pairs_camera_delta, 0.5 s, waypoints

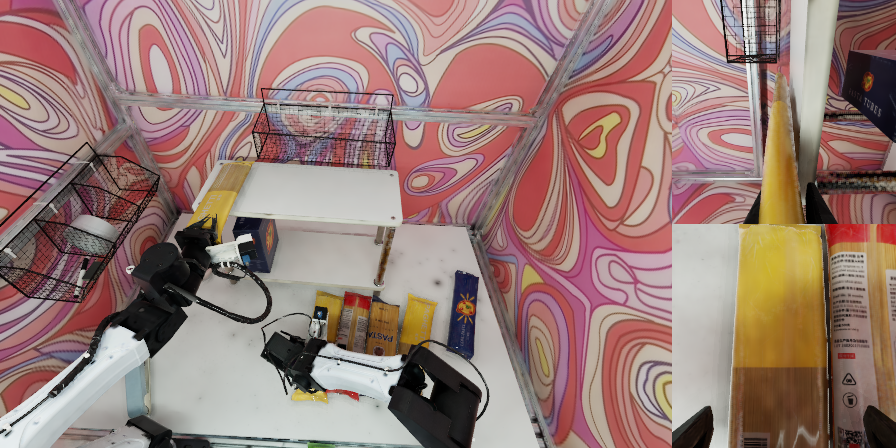R -42 321 796, 10 12 99, 98 13 -11, 93. L -272 -4 680, 8 -73 68, -2 68 73, 21. Camera 861, 2 -68 -74

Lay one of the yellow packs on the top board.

R: position x=+0 y=-7 z=+1 rotation rx=+2.9 ry=+0.7 rz=+0.1 grip=+1 | L: position x=+3 y=+1 z=+37 rotation rx=-4.9 ry=-1.6 rz=+1.4 grip=-21
